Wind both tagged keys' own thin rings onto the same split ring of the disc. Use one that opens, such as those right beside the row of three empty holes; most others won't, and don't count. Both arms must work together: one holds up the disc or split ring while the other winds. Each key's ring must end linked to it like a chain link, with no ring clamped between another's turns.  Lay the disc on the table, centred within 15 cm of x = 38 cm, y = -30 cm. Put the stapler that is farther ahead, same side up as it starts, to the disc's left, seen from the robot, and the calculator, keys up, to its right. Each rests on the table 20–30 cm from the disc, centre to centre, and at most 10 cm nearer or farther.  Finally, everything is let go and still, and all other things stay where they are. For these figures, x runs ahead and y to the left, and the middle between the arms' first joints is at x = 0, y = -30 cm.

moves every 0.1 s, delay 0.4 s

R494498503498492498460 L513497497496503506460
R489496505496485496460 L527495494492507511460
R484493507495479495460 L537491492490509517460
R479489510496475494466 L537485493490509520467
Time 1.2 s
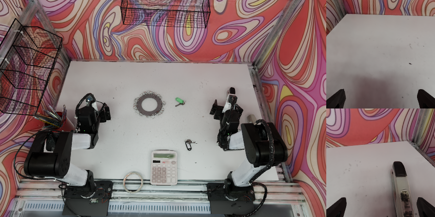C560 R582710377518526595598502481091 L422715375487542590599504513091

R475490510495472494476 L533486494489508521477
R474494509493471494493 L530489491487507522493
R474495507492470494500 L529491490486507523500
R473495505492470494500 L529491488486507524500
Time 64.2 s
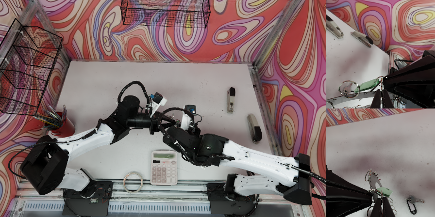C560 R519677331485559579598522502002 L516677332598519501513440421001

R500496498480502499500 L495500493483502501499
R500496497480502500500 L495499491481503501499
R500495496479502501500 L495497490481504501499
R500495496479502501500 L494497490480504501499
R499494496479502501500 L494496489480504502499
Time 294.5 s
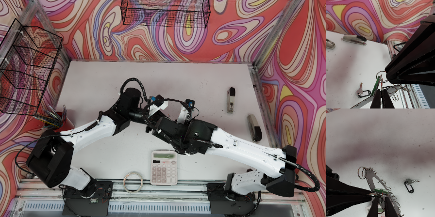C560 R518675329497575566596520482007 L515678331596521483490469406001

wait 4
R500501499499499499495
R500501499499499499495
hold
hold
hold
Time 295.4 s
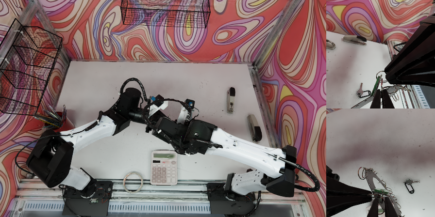C560 R518675330497575566596520482005 L515678331596521483490469405001

R500501499499500500506
hold
hold
hold
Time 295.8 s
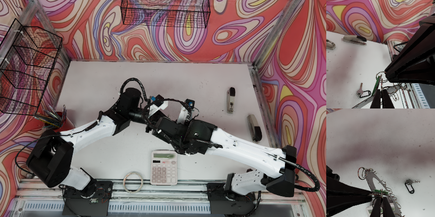C560 R518675330497575567596520482002 L515678331596521483490469405001

R500500500495496500500 L500500501504498500499
R500499500491492501500 L500499502508496500499
R499498501487488501500 L500498503511494499499
R499494501486486502500 L500495504515493498499
R498492499484488503500 L500492504521498497499
R499492497482491503500 L501493504524503497499
R498494496479494502500 L501495503527508497499
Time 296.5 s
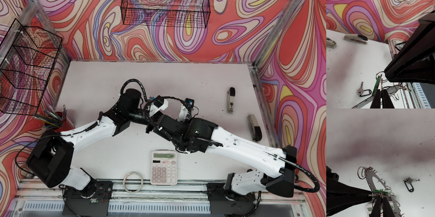C560 R518677330494579561597519484002 L515679332596522486493470405001

R498498496478496501500 L500497503527509498499
R499499496477497502500 L501498503527511498499
R498500494477497503500 L501498503526512498499
R498500494479497503500 L501498503526512498499
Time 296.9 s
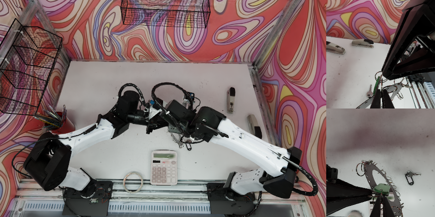C560 R518675331487588545597521488002 L515678332597521490493489401001

R497501493482497502500 L500498503526512498499
R497501492484497502500 L500497502527511497499
R496500493486497503500 L501496503527511497499
R496500494487498504500 L501495503527512497499
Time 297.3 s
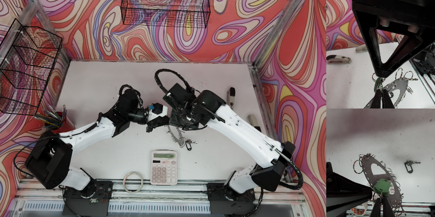C560 R519674332484595526596520483002 L515677333597521487484514402001

R496500495488500504500 L501494504527513497499
R495500495489501505500 L501494503527513497499
R495501494490501505500 L501493502527513497499
R494501494492500505500 L501493501527513497499
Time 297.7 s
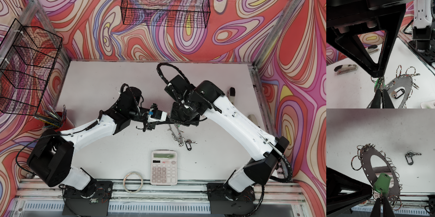C560 R519674332482597514596520481002 L515677333596522484476537410001

R494501495493500504500 L501492501527512496499
R494501495494500504500 L501491501527512494499
R494501496494500503500 L501490500527512494499
R494501496495500503500 L501489500527512493499
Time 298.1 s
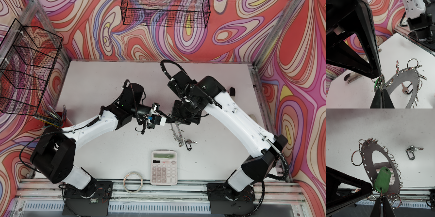C560 R519674332480598509595522477002 L516677334595525480469555423001

R494501497495501503500 L502488500528512493499
R494501498496500503500 L502489500521510494499
R495501499497500502500 L502489501514508495499
R496501500 L502488501509506495499
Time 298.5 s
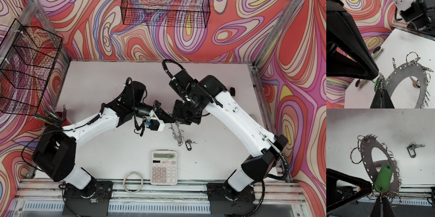C560 R519674331478597506594523476002 L516677334594527478465573441001

R497500500 L502488501506505495499
R497499500 L501490501504504495499
R498499500 L501492501504504496499
R498499500 L501493501503503496499
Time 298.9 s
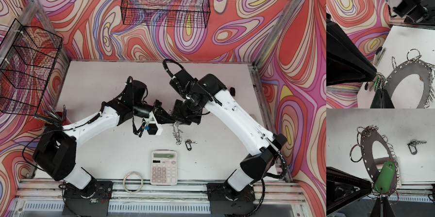C560 R519674331477597502594523475002 L516677333593529477463582457001

L502493501503503496499
L502493501502503497499
L502493501502503497499
L502493501501503497499
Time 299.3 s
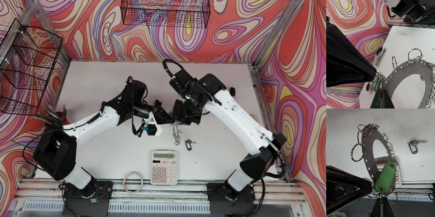C560 R519674330476597501594523474002 L516677333593528476464584459001

L502493501501502497499
L502493501501502497499
L501493501502501498499
L501493500
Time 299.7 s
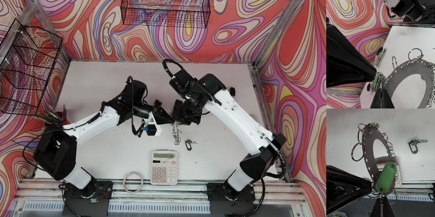C560 R519674330476597501594523474002 L516677333593528476464584460001

L501494500
L501495500
L501495500
L501495500
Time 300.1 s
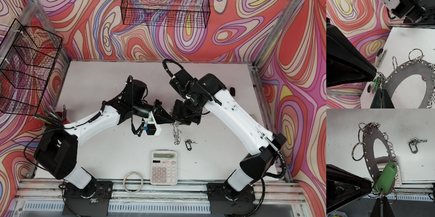C560 R519674330476597501594523474002 L516677333593527475464584460001

L501495500
L501495500
L501495500
L501495500
L501496501
L501496501
L500496501
L501496501
L501496500
L501497500
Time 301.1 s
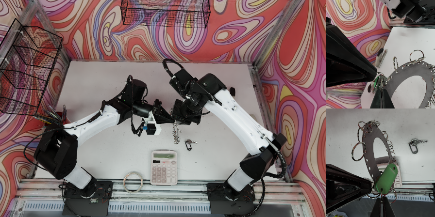C560 R518674330476597502594524474002 L516676334593527475464584460001

L500497501
L500497501
L500497500
L500498500
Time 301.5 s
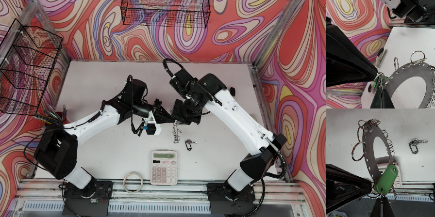C560 R518674331476597502594524474002 L516676334593527475465585460001

R500502500
R500502500
R500502500
R500502500
R500502500
R500502500
R500502500
R500502500
R500502500
R500502500 L501498500502501498499
R500502500 L501496501504501497499
R500503499 L501495501505501497499
R499503499 L502495501506502496499
R499504498 L502495501507502496499
R499505498 L502494501508502496499
R499505497 L502493500509502495499
R499506497497500500500 L503493501510503495499
R499506497497500500500 L502493500508502495499
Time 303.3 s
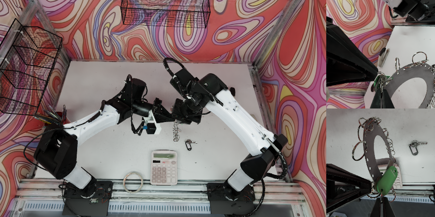C560 R519673331476597504594525475002 L516675335593526476466586463001

R498507496496500500500 L502494500507502496499
R498508496496500499500 L502495499505502497499
R498509495495499499500 L502496499504502497499
R498509495495499499500 L501496499504502497499
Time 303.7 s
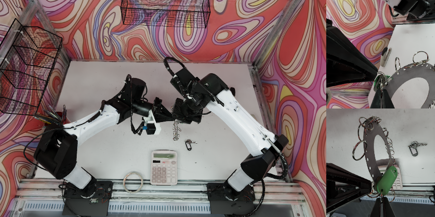C560 R519672332475597506593525475002 L516674335594525476468589468001

R498508495495499499500 L501496499504502497499
R498509495495499499500 L501496499503502497499
R498509495495499499500 L501496499503502498499
R498509495495499499500 L501497498
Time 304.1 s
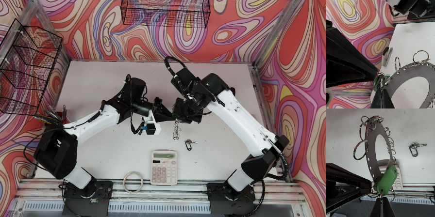C560 R519672332475597506593526475002 L516674335594525476468590469001

R498510495495499499500 L501497498
R498510495495499499500 L501498498
R498510495495499499500 L501499498
R498510495495499499500 L501499498
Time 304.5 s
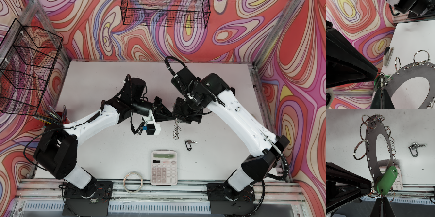C560 R519672332475597507593526475002 L517674336594525477469591471001

R498511495495499499500 L500499498
R498511495494499499500 L500500498
R497511495494499499500 L500500498
R498511495494499499500 L500500498
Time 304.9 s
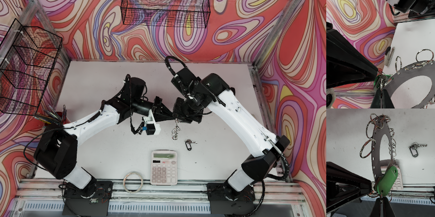C560 R519671332475597507593526475002 L517673336594524477470592473001

R498511495495499499500
R498511495495499499500
R498511495495499499500
R498511495495499498500
R498511496495499498500
R498511496495499498500
R498511496495499498500
R499511497496500498500 L500503500
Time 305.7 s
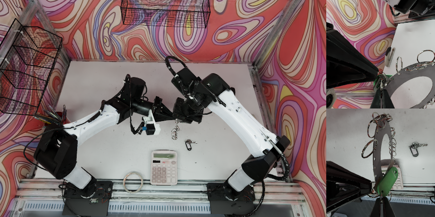C560 R519671332474596507593526475002 L517673335594524476470592474001

R499512497496500497500 L500503500
R499511497496500497500 L500503500
R499511497496500497500 L500503500
R499512497496500497500 L500503500
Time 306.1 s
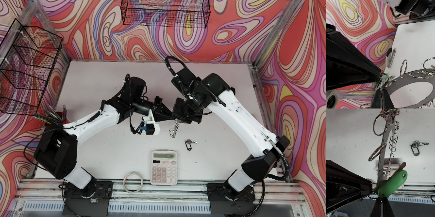C560 R519671331474596506593527475002 L517672335594523475471592475001

R500505499498500499500 L500503500
R500499500500500500500 L500503500
R500498500502499499514 L499504500498497500499
R500497500504498497509 L499505500497496499499
R502495499507496494500 L498507499497493497499
R504495498509495492500 L496511499497491497499
R503492497513496493500 L496512499494490499499
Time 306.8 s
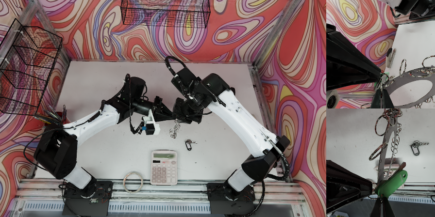C560 R518671331473596506593527475004 L517672335594522475471592474001

R505490499517498494500 L497512501491489501499
R507489501520500496500 L497513503487487503499
R507490503520502497500 L496517504484486505499
R507493507517504497500 L495520507484486507499
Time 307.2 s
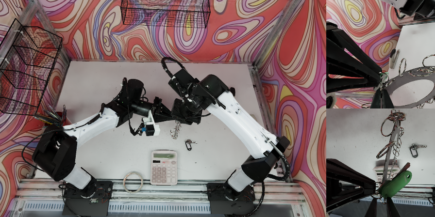C560 R518670330478597511595524481012 L517671334596517477477594473001

R508495508517505496500 L495524509483485508499
R509496507518505496500 L495527509480485509499
R509495505518505496500 L495528508480485509499
R509494508515505497500 L495528508483486508499
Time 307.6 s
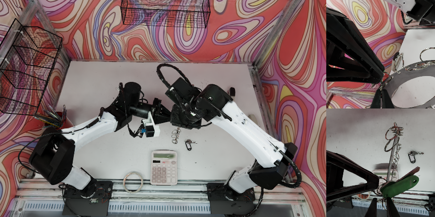C560 R517666327478594525596525489011 L517668332597512478481592466001

R510492512512506498500 L494532510486487509499
R512492514509506499500 L494539512486487510499
R513492513508506498500 L494543512486488512499
R515493512508506498500 L493544511486488512499
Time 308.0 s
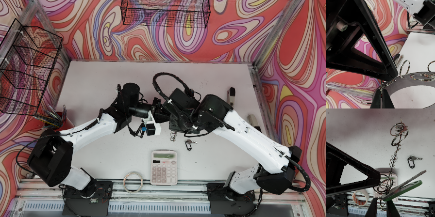C560 R516667324481592535597523493011 L518664331597509479483589458001

R516493511507506497500 L494541510488489511499
R515494510507505497500 L494534509490491510499
R512494507505504498500 L496523509493493507499
R508497505503502498500 L498512508497495504499
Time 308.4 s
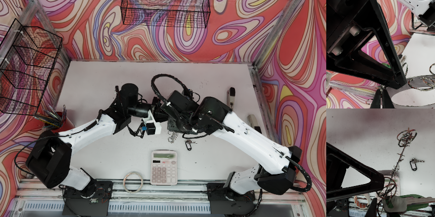C560 R515666325480591537597525492011 L517665332598509482484588455001

R505500502 L499507505499497502499
R502502500 L499505503
R501502499 L500503501
R501502498
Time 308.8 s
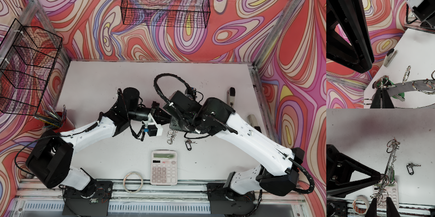C560 R518664327482589543597524490011 L517673333598516487480583447001

R501502498
R500502499
R500502499
hold
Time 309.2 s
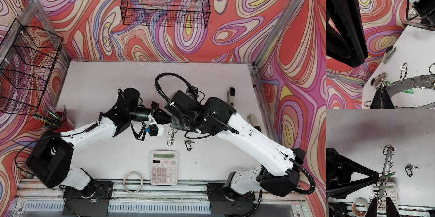C560 R519664328483588544597524490011 L516674334598517489480582446001

R499501499
R499501499
hold
hold
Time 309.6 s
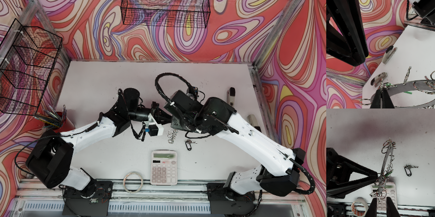C560 R519664328484589543597523490011 L516674333598517489480582446001

hold
hold
hold
hold
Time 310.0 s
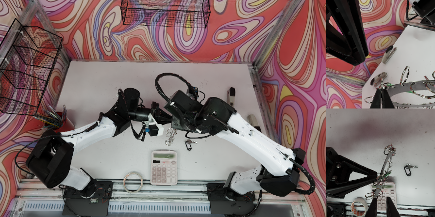C560 R519665327484589543597523490011 L516674334598517489480582446001

hold
hold
hold
hold
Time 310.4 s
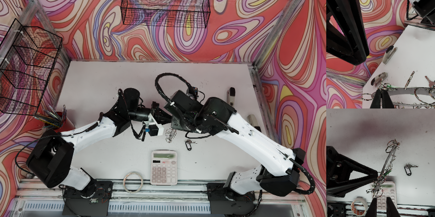C560 R519665327484589543597523490011 L517674334598517489480582447001

hold
hold
hold
hold
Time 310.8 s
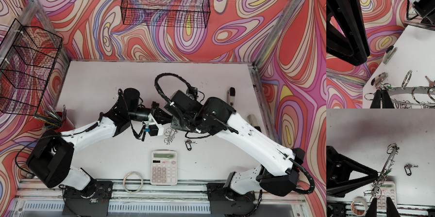C560 R519665327484589543597523490011 L517674334598516489480582447001

hold
hold
hold
hold
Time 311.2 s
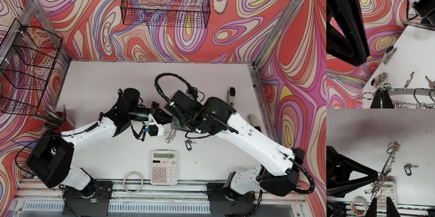C560 R519665327484589543597523490011 L517674334598516488480582447001

hold
hold
hold
hold
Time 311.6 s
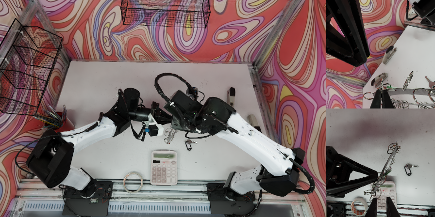C560 R519665327484589543597523490011 L517674333598516488480582447001

hold
hold
hold
hold
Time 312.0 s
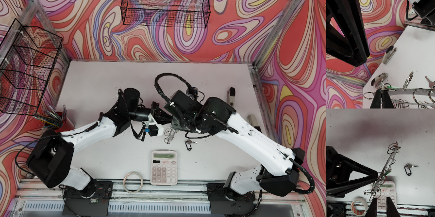C560 R519665327484589543597523490011 L517674333598516488480582447001

hold
hold
hold
hold
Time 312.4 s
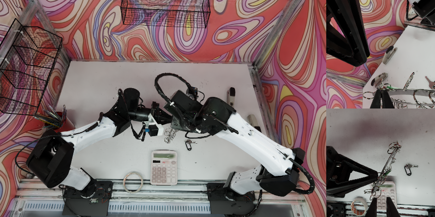C560 R519665327484589543597523490011 L516674333598516488480582447001

hold
hold
hold
hold
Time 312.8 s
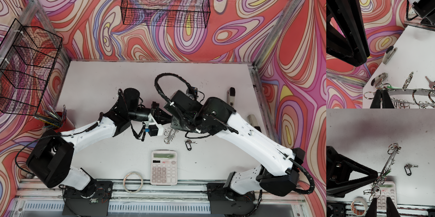C560 R519665327484589543597523490011 L516674333598516488480582447001

hold
hold
hold
hold
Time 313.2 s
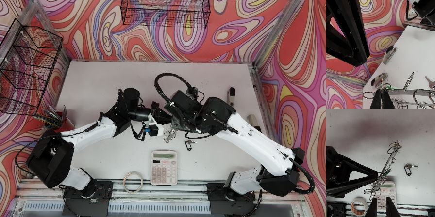C560 R519665327484589543597523490011 L516674333598516488480582447001

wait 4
R506504501500496499507 L485501498495498500499
R511508502499491497507 L470503495491497499499
R516511502498486496500 L459502491488496498499
R518511500498483496500 L456493486488497496499
R517510499499481496500 L458488483488498495499
R515510498499479496500 L458490482487499496499
R515512499498477496500 L458495482483499496499
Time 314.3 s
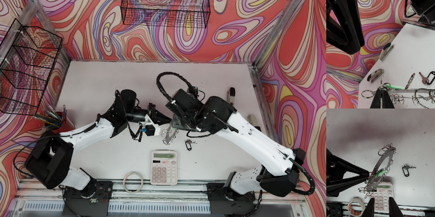C560 R522667329485590540598519494018 L509679334598518492481577439001

R517514500498476496500 L458499481480499497499
R513512498498479497500 L469500482482500497499
R511513497498477496500 L476500483480500497499
R509515498498474496500 L481500483477499496499
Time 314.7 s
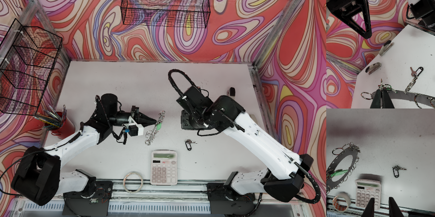C560 R529670329484592536599514509018 L494677333599513497489571431001

R509521499498472495500 L487500486473497496499
R507523499498471495500 L493498488472496496499
R499524498498470495500 L499495492472496495499
R494525498498470495500 L500494495473495495499
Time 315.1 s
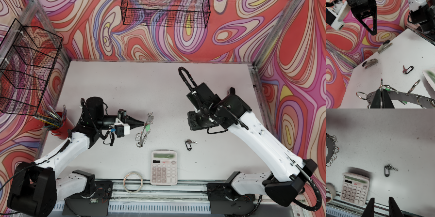C560 R534674330483594530597510524018 L485677331599511500493561421001

R491528499497470495500 L500494497474493496499
R491532500496471494500 L501493499474492496499
R491532500496471494500 L501493500475491496499
R491531500497472494500 L501494501474490496499
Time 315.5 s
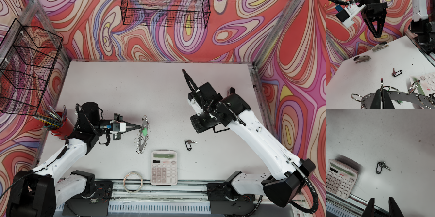C560 R538681331484596523588504547018 L482679328600509502498538407001

R492531499497472495500 L502495501481492497499
R492531499496472495500 L502494501489495498499
R492531498496472494500 L502495501495497499499
R491531498496472494500 L502496501
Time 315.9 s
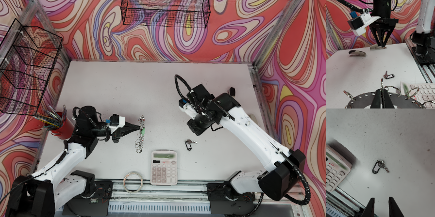C560 R536690332487598515573500568018 L481679328599507507506512401001

R493533497496473494500 L502496500
R494534496496473494500 L502496500
R495535495496474494500 L501496500
R497533495496477494500 L501496500
